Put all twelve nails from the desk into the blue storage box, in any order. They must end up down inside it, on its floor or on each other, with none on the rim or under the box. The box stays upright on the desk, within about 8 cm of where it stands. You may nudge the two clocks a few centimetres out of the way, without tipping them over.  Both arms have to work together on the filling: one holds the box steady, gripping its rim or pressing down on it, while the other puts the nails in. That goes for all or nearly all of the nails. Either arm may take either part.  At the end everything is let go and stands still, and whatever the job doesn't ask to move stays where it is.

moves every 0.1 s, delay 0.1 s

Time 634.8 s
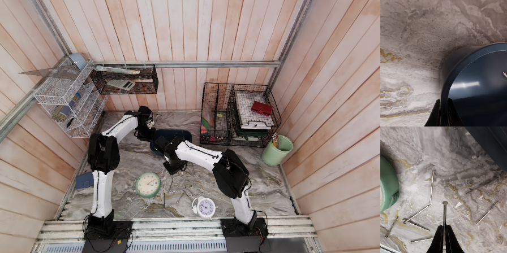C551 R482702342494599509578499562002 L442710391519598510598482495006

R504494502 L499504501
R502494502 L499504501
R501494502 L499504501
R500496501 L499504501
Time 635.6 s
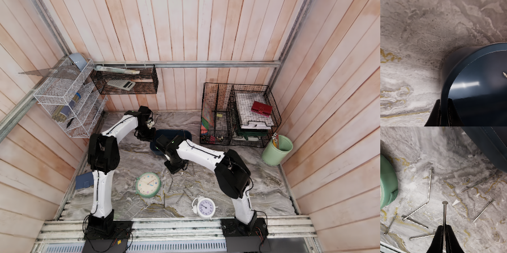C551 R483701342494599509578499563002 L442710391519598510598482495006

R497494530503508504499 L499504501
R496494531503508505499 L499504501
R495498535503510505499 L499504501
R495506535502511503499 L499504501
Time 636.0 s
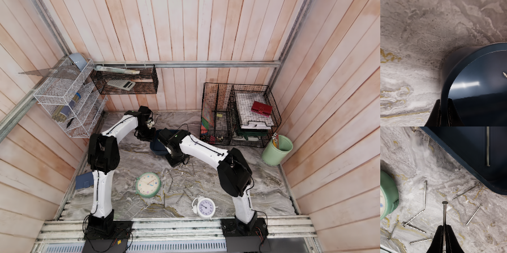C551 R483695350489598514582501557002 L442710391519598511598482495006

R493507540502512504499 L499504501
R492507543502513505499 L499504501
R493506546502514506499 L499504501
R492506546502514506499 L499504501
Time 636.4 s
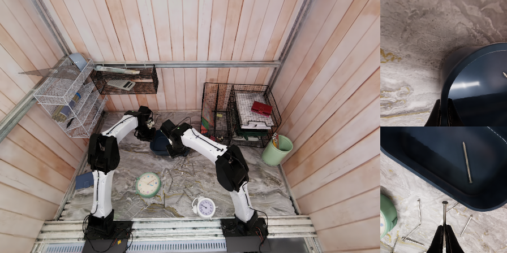C551 R483693362486597519588503548002 L442710391519598511598482495006

R490514545502513507499 L499504501
R489523543501513508499 L499504501
R488528541501513508499 L499504501
R487538536501512508499 L499504501
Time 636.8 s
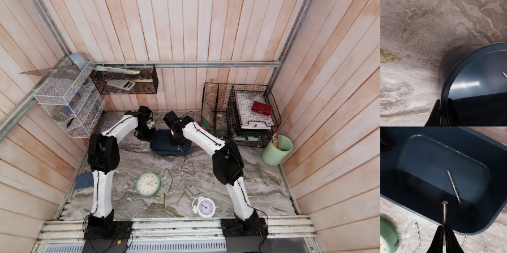C551 R482693376483595525593507536002 L442710391519598511598482495006

R485543530502511508499 L499504501
R485545524502510508499 L499504501
R487542518501508506499 L499504501
R489541514500506504499 L499504501
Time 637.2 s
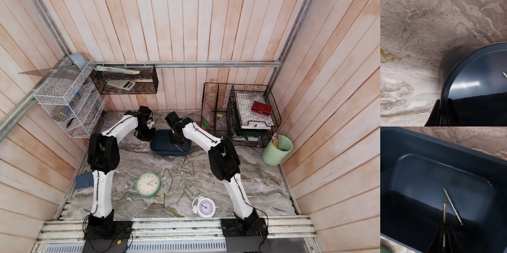C551 R480701384479593529595513528002 L442710391519598511598482495006

R491538511500504503499 L499504501
R492537507499503502499 L499504501
R494536505 L499504501
R495534505 L499504501
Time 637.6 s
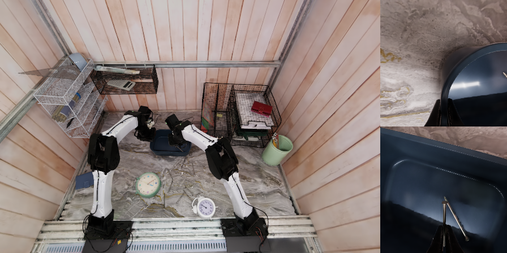C551 R478707386477592531596515525002 L442710391519598511598482495006

R496533503 L499504501
R496532503 L499504501
R497532502 L499504501
R497532502 L499504501
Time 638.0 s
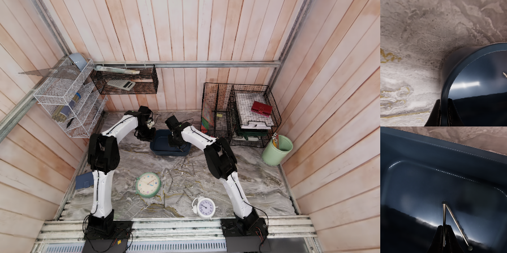C551 R477710387477592532596515525003 L442710391519598511598482495006

R498530501 L499504501
R498528500 L499504501
R498526500 L499504501
R499525500 L499504501
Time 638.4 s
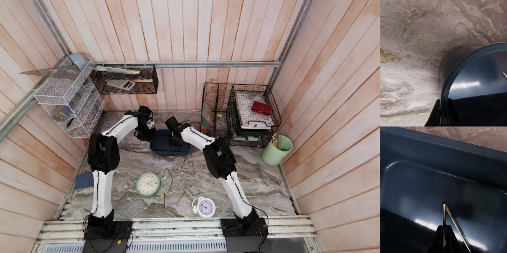C551 R477712388477592532596516525003 L442710391519598511598482495006

R499525499 L499504501
R499525499 L499504501
R500522499 L499504501
R500513499 L499504501
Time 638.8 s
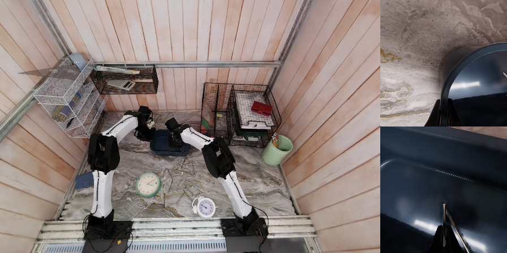C551 R477716388477592531596516524003 L442710391519598511598482495006

R499505500 L499504501
R500506499 L499504501
R501506498 L499504501
R501505498 L499504501
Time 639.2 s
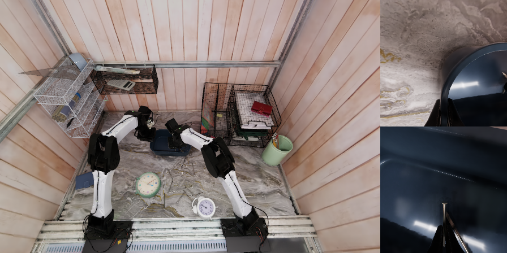C551 R476716388477592531596516523003 L442710391519598511598482495006

R501504498499499499519 L499504501
R501502498499499499519 L499504501
R503483495499499499514 L499504501
R507464493 L499504501
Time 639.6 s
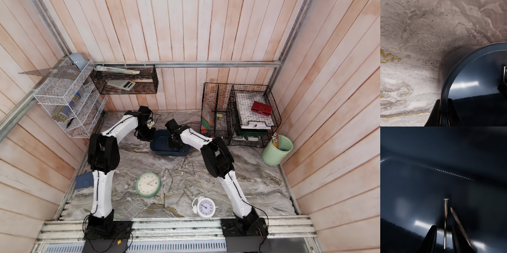C551 R476718388476592530596518523020 L442710391519598511598482495006

R509443489500498497500 L499504501
R510422488501495496500 L499504501
R507424493504495498500 L499504501
R506418484506493498500 L499504501
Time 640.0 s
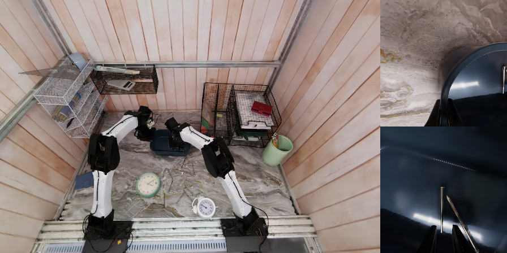C551 R478713385480595525596514524020 L442710391519598511598482495006

R507420470505491496500 L499504501
R505435473504492496500 L499504501
R498447467505491497500 L499504501
R497460462505491497500 L499504501
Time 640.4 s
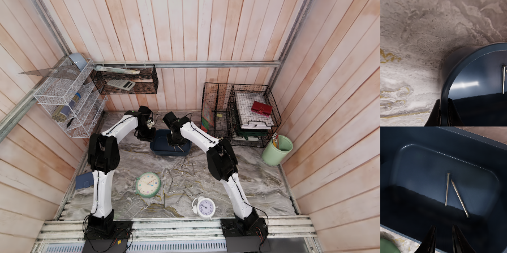C551 R479699379481595524595511529020 L442710391519598511598482495006

R498468456505491496500 L499504501
R496474454505491497505 L499504501
R495477457506491498505 L499504501
R494480461507492499500 L499504501
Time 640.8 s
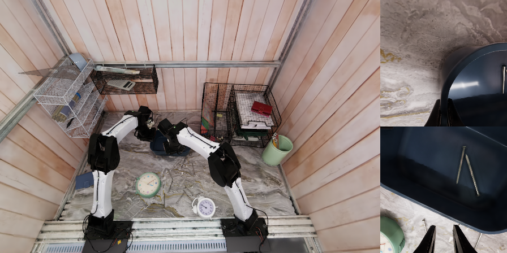C551 R477699365485597520592506538023 L442710391519598511598482495006

R492484466507493500500 L499504501
R490488468508493500500 L499504501
R490490470507494501500 L499504501
R491497477507495502500 L499504501
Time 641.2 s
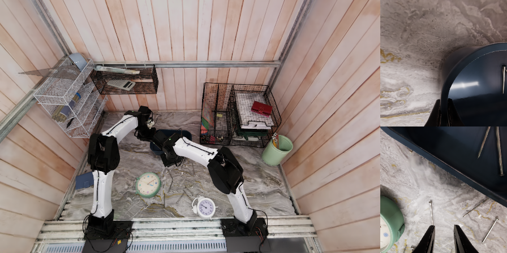C551 R475704351489598518588501547024 L442710391519598511598482495006

R492499485507496503500 L499504501
R493499492508497504500 L499504501
R492495496508498504500 L499504501
R491487500508499505500 L499504501
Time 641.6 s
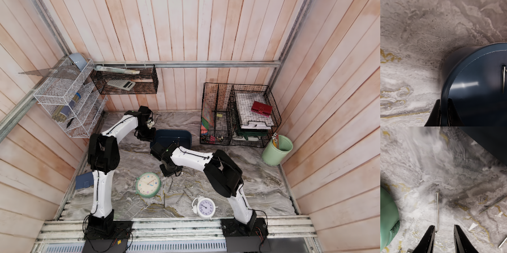C551 R475713344492598517586498551024 L442710391519598511598482495006

R491485503507499505500 L499504501
R493487504506500505500 L499504501
R496490504506500504500 L499504501
R496492503505500503500 L499504501
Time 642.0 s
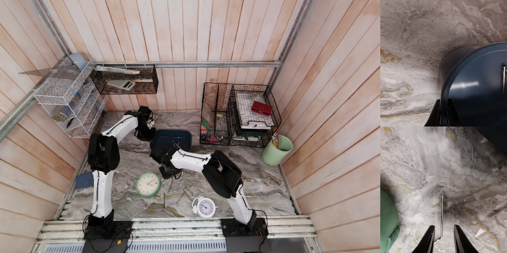C551 R474715343490598519586499552024 L442710391519598511598482495006

R496491503505500503500 L499504501
R495491504505500503500 L499504501
R496493503504500502500 L499504501
R497495502504499502500 L499504501
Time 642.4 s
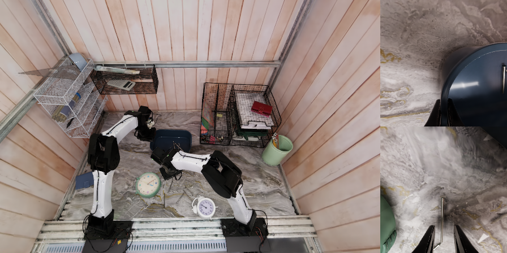C551 R474717343488597520586500551024 L442710391519598511598482495006

R497493502504499501500 L499504501
R498492501504499501500 L499504501
R497489502504499501500 L499504501
R497489502504499501500 L499504501
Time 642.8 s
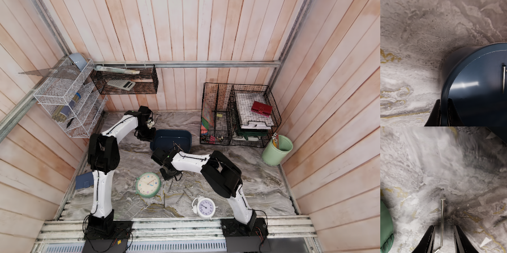C551 R474718343488597520586500551024 L442710391519598511598482495006

R497488502503499501500 L499504501
R498488501503499501500 L499504501
R498489501 L499504501
R498489501 L499504501
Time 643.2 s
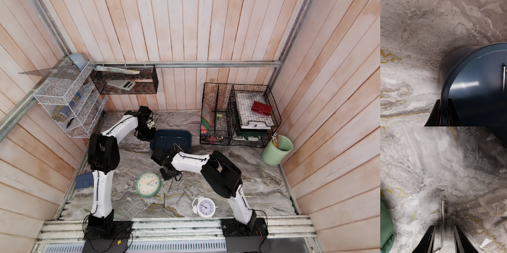C551 R473718343488597521586499552024 L442710391519598511598482495006

R498489502 L499504501
R499490502 L499504501
R499490502 L499504501
R499492501 L499504501
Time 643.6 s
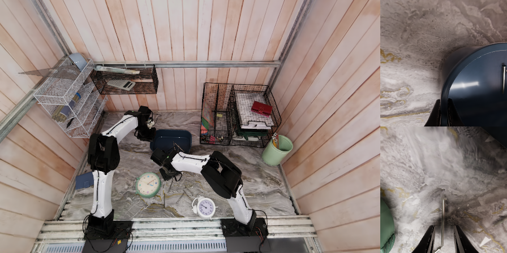C551 R473718343488597522586499552024 L442710391519598511598482495006

R499495501 L499504501
L499504501
L499504501
L499504501
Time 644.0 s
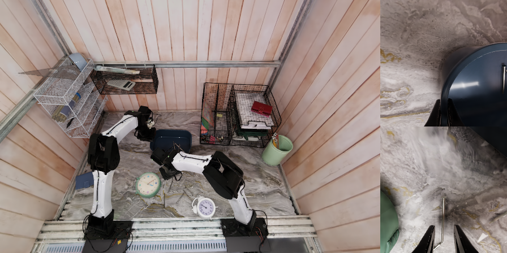C551 R473716343487596523585499552024 L442710391519598511598482495006

L499504501
L499504501
L499504501
L499504501
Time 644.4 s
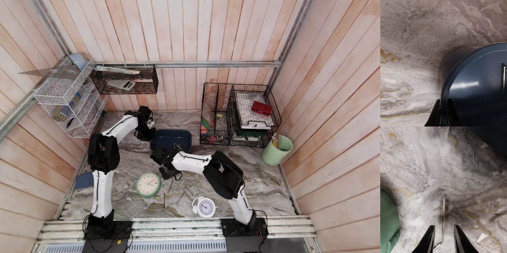C551 R473715344487596523585499552024 L442710391519598511598482495006

L499504501
R499509500500502499500 L499504501
R499516499500503499500 L499504501
R499521500500503499500 L499504501
R499527499 L499504501
R501531497 L499504501
R503533496499502497500 L499504501
R504533495499502497500 L499504501
